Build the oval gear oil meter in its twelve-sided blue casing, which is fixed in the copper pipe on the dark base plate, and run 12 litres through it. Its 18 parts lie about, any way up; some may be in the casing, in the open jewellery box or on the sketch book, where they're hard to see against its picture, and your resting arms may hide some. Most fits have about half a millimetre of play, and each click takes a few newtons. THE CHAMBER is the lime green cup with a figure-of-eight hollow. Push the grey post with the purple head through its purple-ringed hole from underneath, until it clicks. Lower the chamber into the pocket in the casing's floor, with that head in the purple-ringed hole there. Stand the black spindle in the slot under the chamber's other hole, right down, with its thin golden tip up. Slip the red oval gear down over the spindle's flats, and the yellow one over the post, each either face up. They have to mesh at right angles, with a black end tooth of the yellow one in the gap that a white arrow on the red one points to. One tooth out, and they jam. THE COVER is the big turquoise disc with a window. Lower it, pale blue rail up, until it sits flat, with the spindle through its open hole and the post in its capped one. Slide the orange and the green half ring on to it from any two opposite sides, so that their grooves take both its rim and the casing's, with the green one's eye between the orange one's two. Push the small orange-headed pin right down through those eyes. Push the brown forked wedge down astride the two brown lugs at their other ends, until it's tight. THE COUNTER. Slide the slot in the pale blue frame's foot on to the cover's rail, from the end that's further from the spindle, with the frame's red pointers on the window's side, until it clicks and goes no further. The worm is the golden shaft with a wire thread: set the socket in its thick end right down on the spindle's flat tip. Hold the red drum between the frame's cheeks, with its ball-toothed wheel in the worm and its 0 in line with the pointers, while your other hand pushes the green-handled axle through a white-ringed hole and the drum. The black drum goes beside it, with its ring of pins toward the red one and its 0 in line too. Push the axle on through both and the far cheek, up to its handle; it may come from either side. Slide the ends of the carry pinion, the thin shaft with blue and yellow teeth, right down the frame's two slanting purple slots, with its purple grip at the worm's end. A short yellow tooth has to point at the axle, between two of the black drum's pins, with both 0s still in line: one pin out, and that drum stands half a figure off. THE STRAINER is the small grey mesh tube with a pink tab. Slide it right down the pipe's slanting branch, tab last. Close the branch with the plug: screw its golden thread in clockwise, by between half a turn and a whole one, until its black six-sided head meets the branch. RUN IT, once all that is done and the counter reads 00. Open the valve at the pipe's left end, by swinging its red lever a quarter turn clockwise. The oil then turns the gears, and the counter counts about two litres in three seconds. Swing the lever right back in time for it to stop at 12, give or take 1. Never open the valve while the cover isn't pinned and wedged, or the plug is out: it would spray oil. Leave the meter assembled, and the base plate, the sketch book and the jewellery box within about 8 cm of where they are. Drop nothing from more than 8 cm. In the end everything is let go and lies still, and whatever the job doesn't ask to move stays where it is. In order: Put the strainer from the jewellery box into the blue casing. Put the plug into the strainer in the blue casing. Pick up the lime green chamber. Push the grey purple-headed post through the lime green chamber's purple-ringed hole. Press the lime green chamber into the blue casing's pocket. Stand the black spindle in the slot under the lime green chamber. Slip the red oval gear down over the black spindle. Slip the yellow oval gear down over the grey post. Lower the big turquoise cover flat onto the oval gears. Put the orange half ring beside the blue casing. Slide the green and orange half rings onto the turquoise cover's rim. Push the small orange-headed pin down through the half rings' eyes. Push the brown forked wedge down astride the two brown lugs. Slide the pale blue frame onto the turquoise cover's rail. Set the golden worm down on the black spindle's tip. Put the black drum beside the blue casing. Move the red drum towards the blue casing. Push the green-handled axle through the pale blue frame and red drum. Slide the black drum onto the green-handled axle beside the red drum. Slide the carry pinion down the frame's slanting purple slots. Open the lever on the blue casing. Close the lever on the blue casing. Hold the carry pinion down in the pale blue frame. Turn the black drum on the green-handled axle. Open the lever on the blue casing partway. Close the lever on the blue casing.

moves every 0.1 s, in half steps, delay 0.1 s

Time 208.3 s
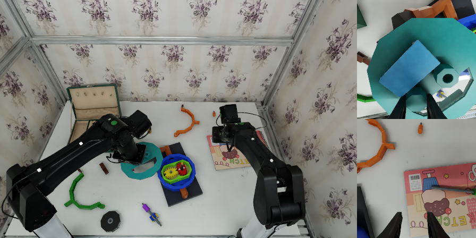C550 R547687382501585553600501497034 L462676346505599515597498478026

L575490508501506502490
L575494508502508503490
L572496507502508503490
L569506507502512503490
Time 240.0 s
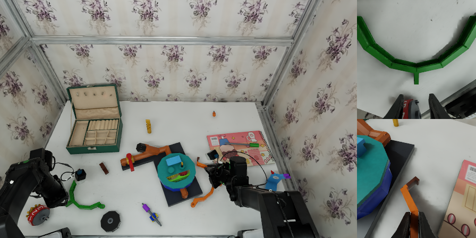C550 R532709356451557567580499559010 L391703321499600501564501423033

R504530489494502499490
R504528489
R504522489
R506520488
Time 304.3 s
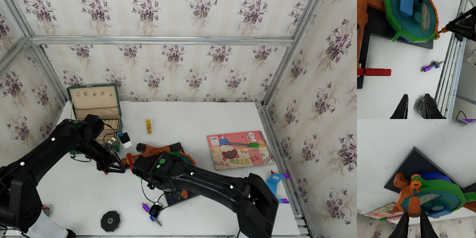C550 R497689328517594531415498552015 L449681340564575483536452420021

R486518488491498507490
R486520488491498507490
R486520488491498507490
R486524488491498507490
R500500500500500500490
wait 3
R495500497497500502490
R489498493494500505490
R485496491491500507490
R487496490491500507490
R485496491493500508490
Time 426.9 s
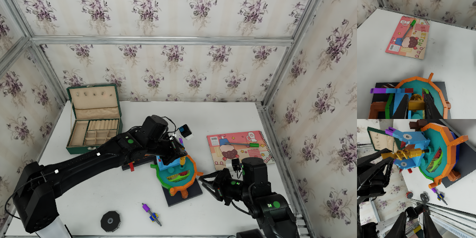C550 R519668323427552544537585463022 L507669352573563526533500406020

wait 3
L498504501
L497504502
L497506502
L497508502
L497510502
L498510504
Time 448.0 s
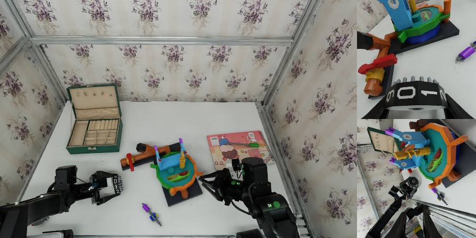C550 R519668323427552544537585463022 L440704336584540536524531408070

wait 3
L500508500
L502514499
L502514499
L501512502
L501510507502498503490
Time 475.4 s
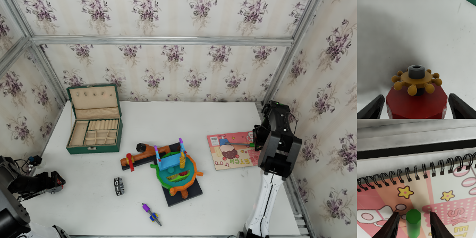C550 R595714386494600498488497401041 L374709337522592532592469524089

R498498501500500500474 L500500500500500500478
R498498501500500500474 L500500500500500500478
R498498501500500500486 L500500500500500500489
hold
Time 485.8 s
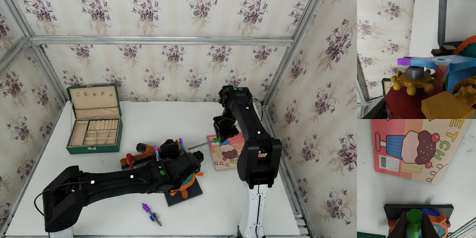C550 R545685376491600497534500406017 L493677361496543590515590458069

L498536497
L498536497
L498534497
L498534494
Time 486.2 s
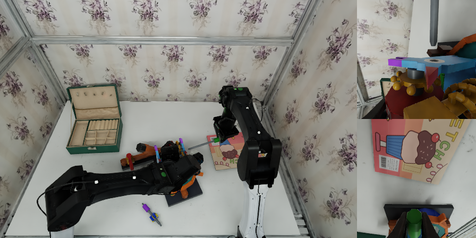C550 R545685376491600497534500406017 L493680361495542590515590459069

L498528494
L498524494
L496520495
L496520495
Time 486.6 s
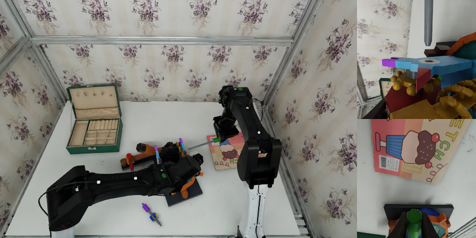C550 R545685376491600497534500406017 L493682361495542591515590459069

L498516497
L499512498
L498506501
hold
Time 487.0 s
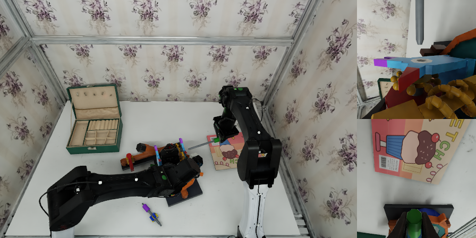C550 R545685376491600497534500406017 L493684360496542591515590459069

hold
hold
hold
hold
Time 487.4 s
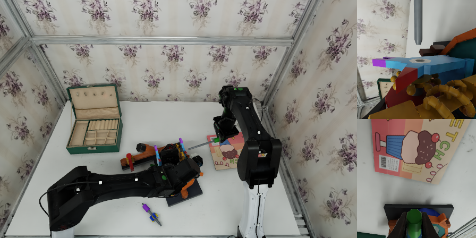C550 R545685376491600497534500406017 L493684360496542590515590459069

L500500497
L501500494498500501490
L499500493
L499500493
L501500492
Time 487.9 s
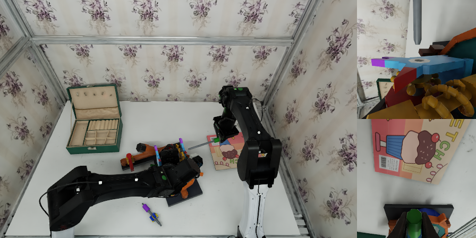C550 R545685376491600497534500406017 L493684360496543590515590458069

L504498492
L504498492
L504496492
L503496495
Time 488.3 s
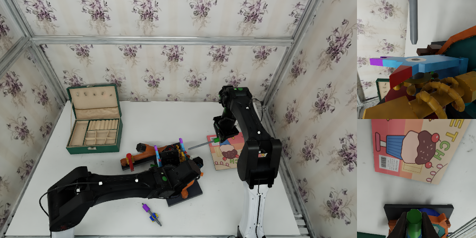C550 R545685376491600497534500406017 L494685359496543590515589458069

L502494496
L503494498
L503494498
L503494498
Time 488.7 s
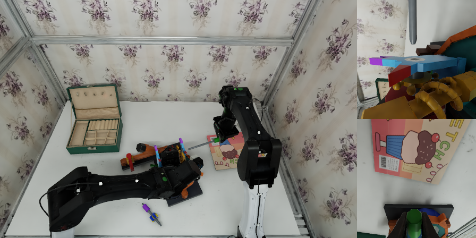C550 R545685376491600497534500406017 L494685359496544590516589457069

L503494498
L503494498
L502494499
L502496499
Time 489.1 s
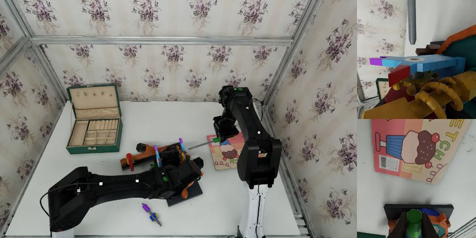C550 R545685376491600497534500406017 L494685359496544590515589457069

hold
hold
L498498504
L498496504
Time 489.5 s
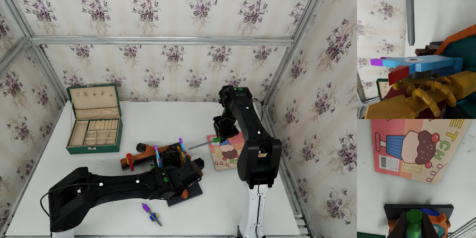C550 R545685376491600497534500406017 L494685358496544590514589457069

L498496504
L498498504
L498498504
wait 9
R494500499 L500498503
R489500496 L498498504
R485500494 L498498504500498500490
R487500493 L498498504
R483498495 L498498504
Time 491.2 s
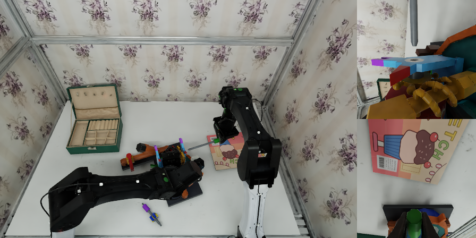C550 R545686375491600495533498406017 L494684358496543590514590458069

R482494499
R483492501
R485492504506502501490
R491492505506502501490
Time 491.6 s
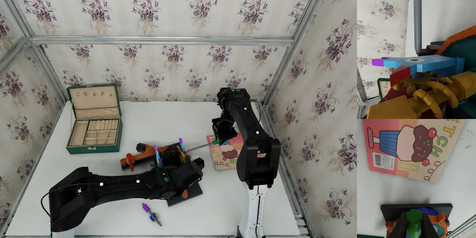C550 R544686374492599494533497406017 L494684358495543590514590458069

R492492506506500501490
R492492506506500501490
R492492506506500501490
R492492506506500501490
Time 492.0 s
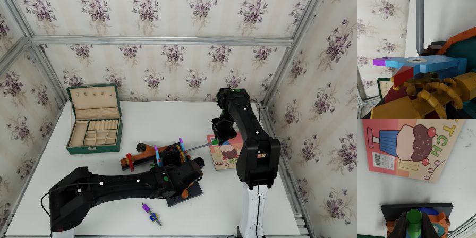C550 R544686374492599494532497405017 L494684359495543590515590458069

R494494505
R497498502
hold
hold
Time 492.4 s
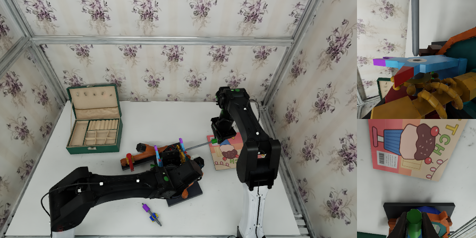C550 R543685375492600497532500405017 L494684359495543590515590458069

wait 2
R496502498
R492500496500498503490
R490500497
R490498497
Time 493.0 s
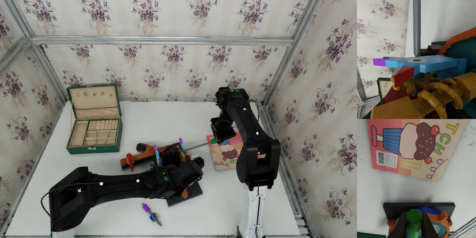C550 R542686374491600496532499405017 L494684359495543590515590458069

R492498499
R493498498
R493500498
R493500498
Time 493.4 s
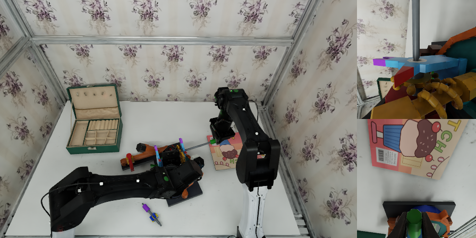C550 R541686374491599496533500406018 L494684359495543590515590458069

R493500498
R492498499
R490498497
R490498497
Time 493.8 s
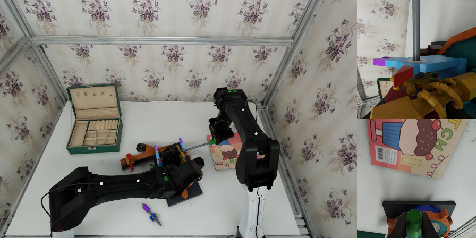C550 R540686374491599496533500406018 L494684359495543590515590458069

R492498496
R493498498
R493498498
R493498498
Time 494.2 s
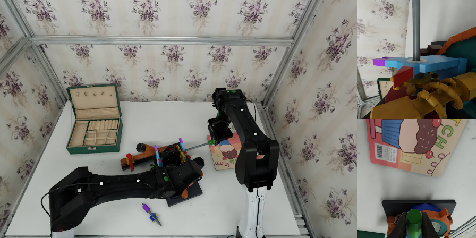C550 R539686373491599496533500406018 L494684359495543590515590458069

R489498496
R485498494
R483498495
R482498494
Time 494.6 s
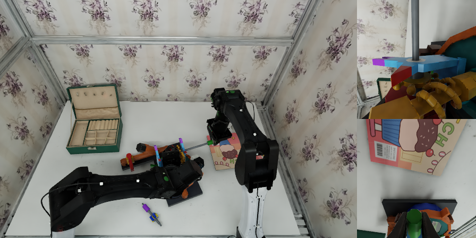C550 R538686373491600497533500405018 L494684359495543590515589458069

R481500492
R484498492
R484498492
R481498492
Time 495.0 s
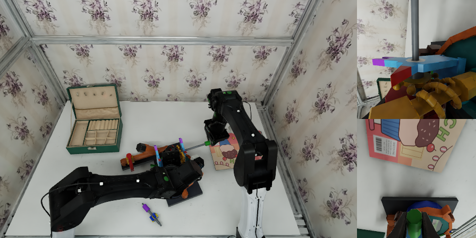C550 R535686372491600497533500406018 L494684359495543590515589458069

R484498492
R481498492
R483500491
R484500492
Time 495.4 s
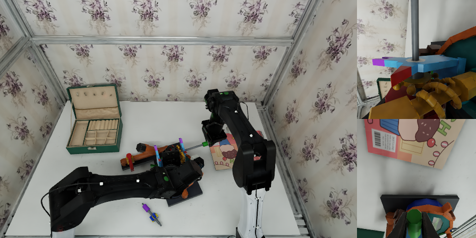C550 R533686371491600497533500406018 L494684359495543590515589458069

R484498492
R481498492
R484498492
R483500491
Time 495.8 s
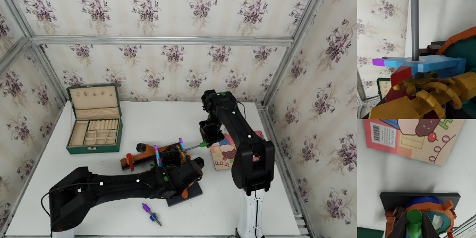C550 R530686370491600497533500406018 L494684359495543590515589458069

R484500492
R484498492
R484498492
R483498491
